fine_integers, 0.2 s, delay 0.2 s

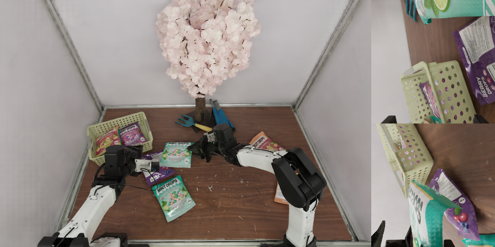R 385 52 112, 26 85 -46, -36 -35 -86, 14. L 343 258 142, 80 -25 -55, -55 10 -83, 66. Camera -112 52 882, 64 2 -76, 0 -100 -2
38534,5171,11175,-19704,5507,-347,1414,34333,25819,14206,-14738,18664,-10486,6574

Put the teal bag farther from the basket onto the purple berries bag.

44209,7028,13358,-18374,8104,-2669,0,34010,22039,15894,-11961,17937,-12757,6632
